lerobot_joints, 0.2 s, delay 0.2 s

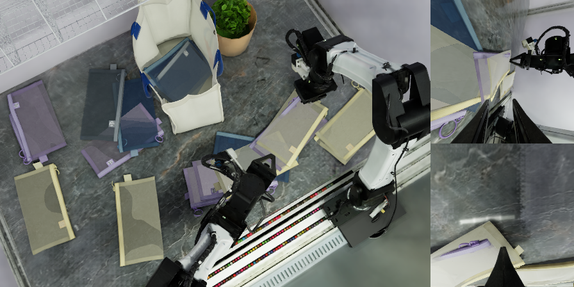R joints -8 109 68 -55 -1 -1, 306 -349 17, -9 2 -100, -14 -99 -1, 0. L joints -65 102 45 28 -1 -89, 197 -126 91, 36 -79 -49, 21 -44 87, 38. Camera 102 87 1010, 22 -13 -97, -51 -86 0
{"right_j1.pos": -8.4, "right_j2.pos": 108.6, "right_j3.pos": 68.1, "right_j4.pos": -54.9, "right_j5.pos": -1.1, "right_j6.pos": -1.4, "right_grip.pos": 0, "left_j1.pos": -65.4, "left_j2.pos": 102.2, "left_j3.pos": 45.1, "left_j4.pos": 28.5, "left_j5.pos": -1.0, "left_j6.pos": -89.1, "left_grip.pos": 39}

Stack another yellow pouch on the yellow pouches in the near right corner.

{"right_j1.pos": -8.6, "right_j2.pos": 109.8, "right_j3.pos": 67.6, "right_j4.pos": -55.8, "right_j5.pos": -1.1, "right_j6.pos": -1.6, "right_grip.pos": 0, "left_j1.pos": -65.3, "left_j2.pos": 109.5, "left_j3.pos": 50.1, "left_j4.pos": 31.6, "left_j5.pos": 0.0, "left_j6.pos": -88.4, "left_grip.pos": 40}
